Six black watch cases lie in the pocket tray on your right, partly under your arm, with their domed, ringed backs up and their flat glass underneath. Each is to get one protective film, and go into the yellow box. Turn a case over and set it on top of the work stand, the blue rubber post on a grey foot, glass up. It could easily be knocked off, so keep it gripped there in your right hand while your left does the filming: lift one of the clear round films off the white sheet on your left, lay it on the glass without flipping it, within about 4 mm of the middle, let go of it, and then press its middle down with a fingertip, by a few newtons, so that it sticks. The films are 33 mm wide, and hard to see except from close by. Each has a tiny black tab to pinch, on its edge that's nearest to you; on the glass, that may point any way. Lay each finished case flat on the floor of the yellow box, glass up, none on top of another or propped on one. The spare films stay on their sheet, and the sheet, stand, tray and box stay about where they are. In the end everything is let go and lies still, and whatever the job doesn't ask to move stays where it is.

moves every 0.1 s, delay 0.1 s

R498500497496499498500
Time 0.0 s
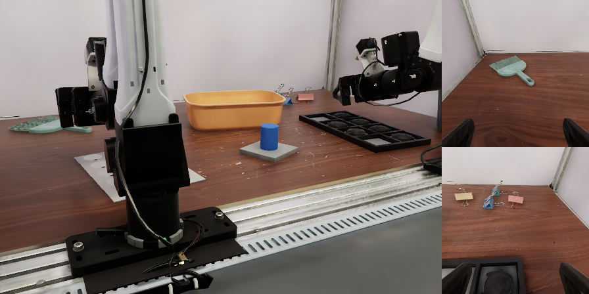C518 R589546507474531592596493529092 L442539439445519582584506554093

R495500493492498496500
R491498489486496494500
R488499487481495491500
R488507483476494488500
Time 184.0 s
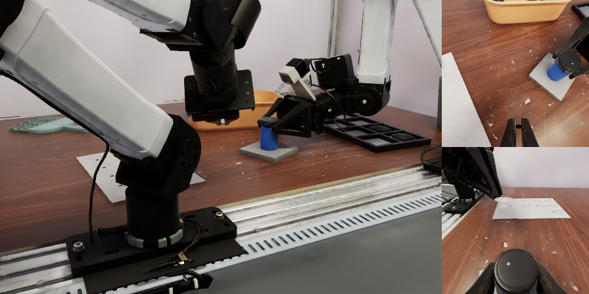C518 R526550438414516451451501587039 L505541417507566575599490499007

L536471525506532505500
L538474528507532503500
L539477532508532502500
L539482534508530499500
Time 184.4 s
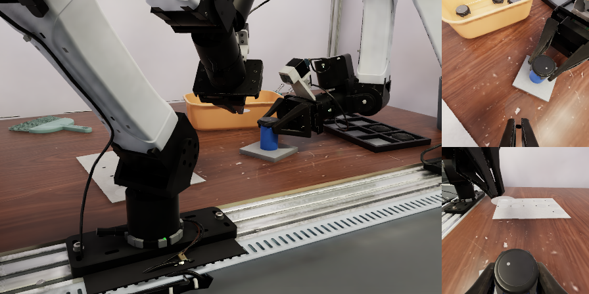C518 R526550438414516451451501587039 L513538424522570568595499470007

L538484533509527497500
L535481531510523494500
L530479526511519494500
L523484521510514494500
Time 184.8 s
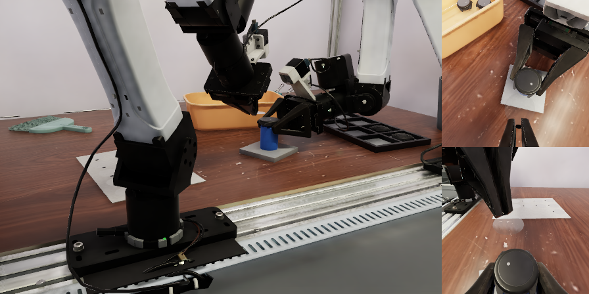C518 R526550438414516451451501587039 L520540431534573560587500450007

L519488516510510494500
L515492514509507494500
L513493513508505494500
L511497511507505495500
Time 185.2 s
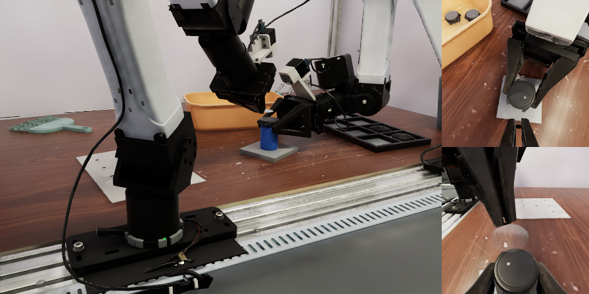C518 R526550438414516451451501587039 L523540434540570559582501443007

L509500509506504496500
L509502508506504496500
L508500507506504496500
L508497507505503496500
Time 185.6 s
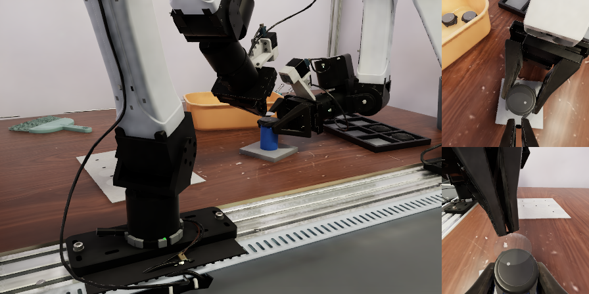C518 R526550438414516451451501587039 L524542435541570559581501442007

L507494507505503495500
L507493506505502495500
L507493506505502496500
L507493505505502496500
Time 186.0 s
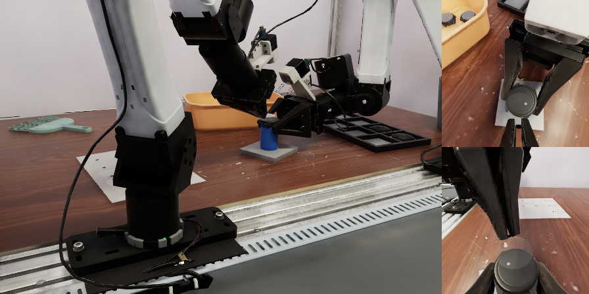C518 R526550438414516451451501587039 L524542436542569559581501441007

L506494505504502497500
L505496504503502497500
L504497503502501498500
L502498501
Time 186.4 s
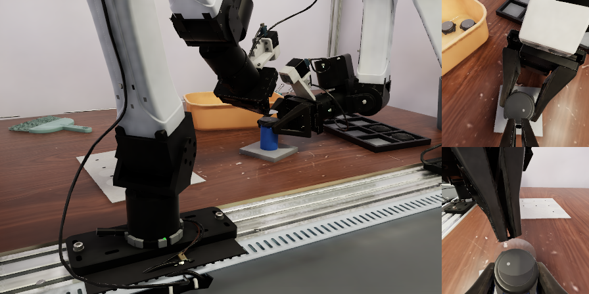C518 R526550438414516451451501587039 L526541437545566560580500440007

hold
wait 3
L499504499
L499507499498500501500
L500508499
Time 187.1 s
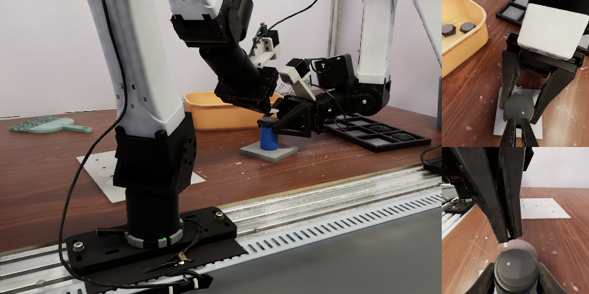C518 R526550438414516451451501587039 L526541437546565560580500440007

L500508500497500502500
L500508500497500502500
L500506501
L500503501
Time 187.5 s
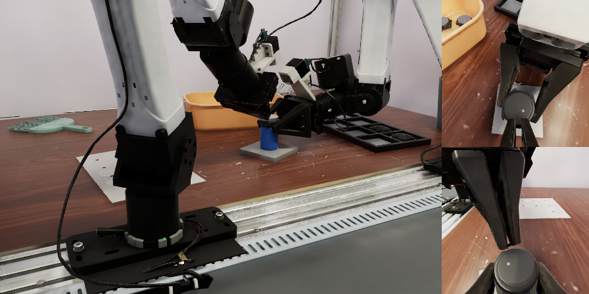C518 R526550438414516451451501587039 L526544436545568559580499440007

hold
hold
hold
L500499501500500500514
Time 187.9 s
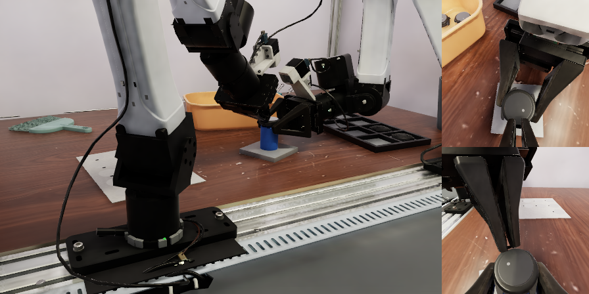C518 R526550438414516451451501587039 L526545436545568558580499440007

L500499501500500500512
L500499501500500500507
hold
hold
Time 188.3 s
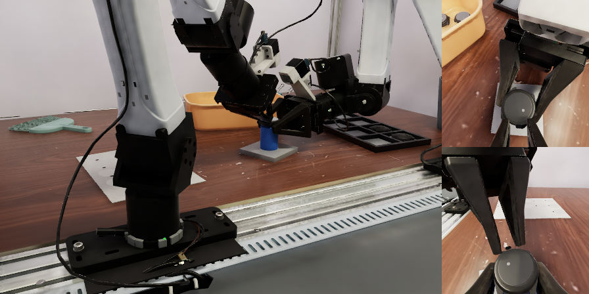C518 R526550438414516451451501587039 L526545436545568558580499440018

hold
L500496501
L501495501501500500500
L501493501502500499500
L500492501
L500492502
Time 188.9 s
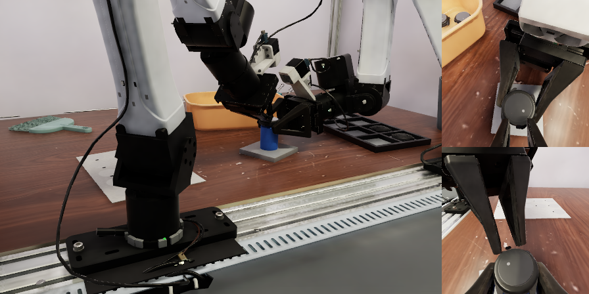C518 R526550438414516451451501587039 L526544437545568558580499440018

L500492501
L501492501503500499500
L500493501
L500493501
L500493501
L500494501
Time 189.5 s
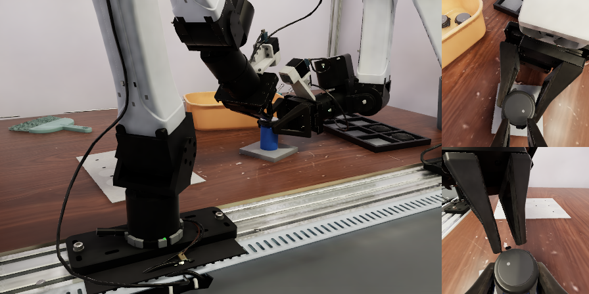C518 R526550438414516451451501587039 L526544437545568558580499440018

L500497501
hold
hold
hold
L504493505504500498500
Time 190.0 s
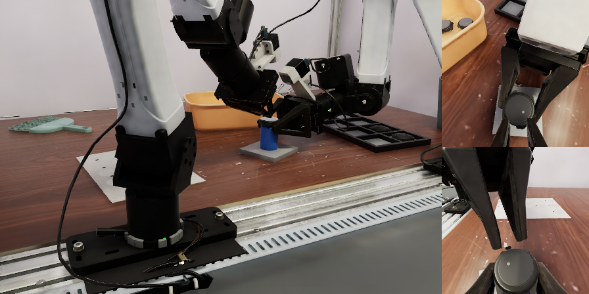C518 R526550438414516451451501587039 L526542437545567559580500440018

L508486511508500496500
L512480515511500494494
L514476517512499492494
L511488513507499495491
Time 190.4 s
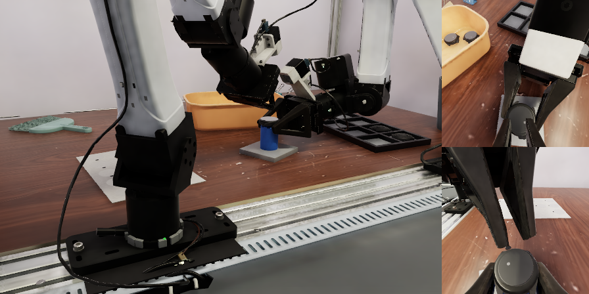C518 R526550438414516451451501587039 L528538440548560564579502439014

L506501508502499497492
L503513504497499500495
L502518502495499501500
L501520501494499501500
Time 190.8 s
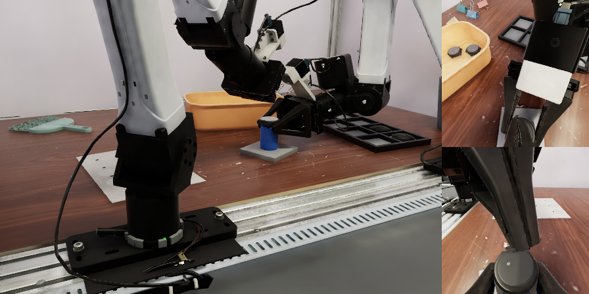C518 R526550438414516451451501587039 L530537442549556566579503439000

L501520500494499501500
L501515500495499501500
L500510500496499500500
L500507500497499500500
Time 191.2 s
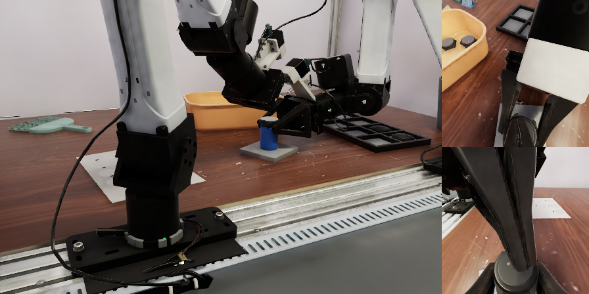C518 R526550438414516451451501587039 L530541442548560564579502439000

L500506500
L501506500
L500506500
L500505500
L500504498498499500500
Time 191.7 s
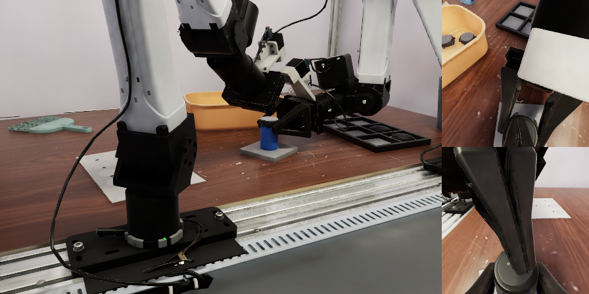C518 R526550438414516451451501587039 L530543442548561563579501439000

L499505497497499501500
L498507495496499501500
L498509493495500502500
L497510492495500502500
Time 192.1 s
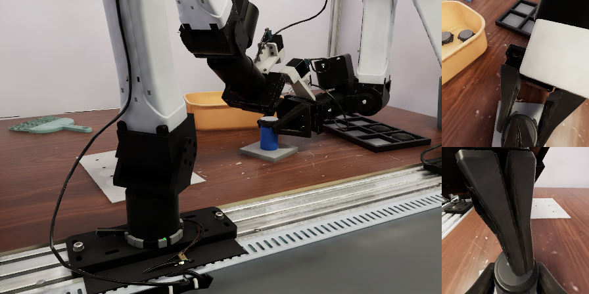C518 R526550438414516451451501587039 L529543442547562563580500440000

L497511492494500503500
L497509493495500502500
L498508494496500502500
L498507494496500502500
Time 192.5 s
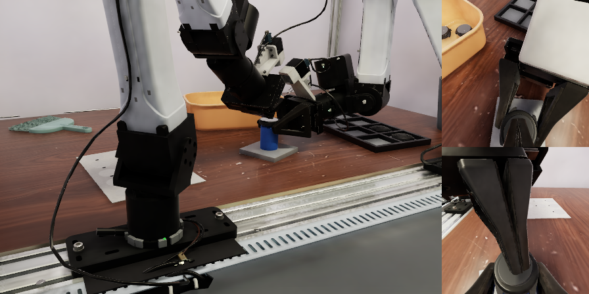C518 R526550438414516451451501587039 L529544441547563561580499440000

L498507495496500502500
L498507495496500502500
L498508494496500502500
L498507495497500502500
L498507495497500502500
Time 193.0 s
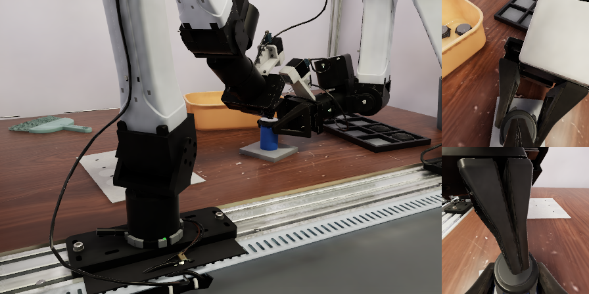C518 R526550438414516451451501587039 L529544441547564561580499440000

L498507495497500501500
L498507495497500501500
L498507495
L498507495
L498506496
L499505496
L499505496
L499505496
L499505496
L499505496
L499505496
L499505497
R500501500500500499504 L501498501502501499500
L503491506505501498500
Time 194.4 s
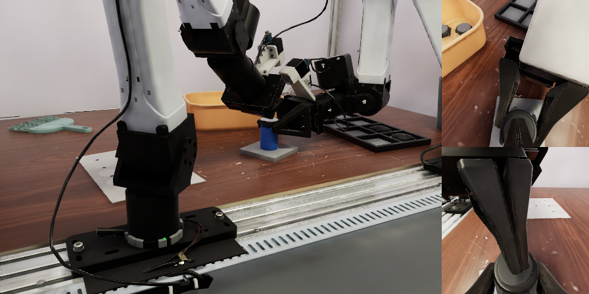C518 R526550438414516451451501587039 L529544441546564561580499440000

L505485510509501496500
L507479515512500495500
R500500501500500500528 L506480514511500495500
R500500501500500500528 L506480514510501496500
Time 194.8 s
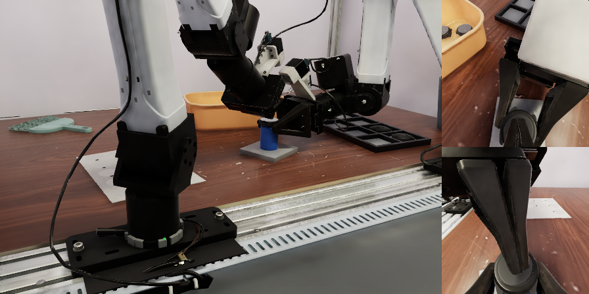C518 R526550438414517451451502587043 L529544441547563562580499440000

R500497501501500501518 L506480514510501496500
R498490502503500505500 L506480513509501496500
R498488502504500506500 L506480513509501496500
R498488502504500506500 L506480514509501496500
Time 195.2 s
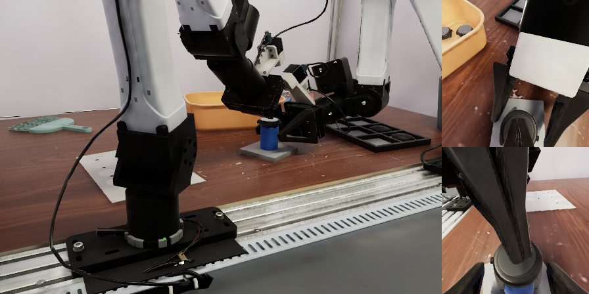C518 R527553438415519451451507587065 L529544441547563562580500440000

R510488508504500505500 L506481513509501496540
R522488514503500504500 L506481513509500496540
R534488519501501502500 L505482512508500497540
R540491518500500499500 L504483510508500497525
